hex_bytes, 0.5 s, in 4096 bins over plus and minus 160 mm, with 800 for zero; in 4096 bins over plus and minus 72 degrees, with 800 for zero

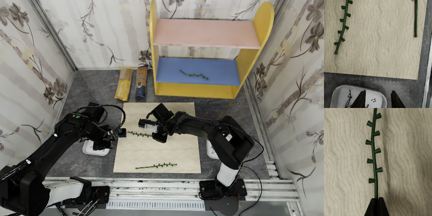R -61 844 375, -48 87 9, 20 1 98, 4. L -246 778 309, 34 94 2, 6 0 -100, 33. Camera 894, -2 84 54, 100 3 0

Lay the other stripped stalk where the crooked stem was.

56D45578186A819734FFF800800800803801801A5B
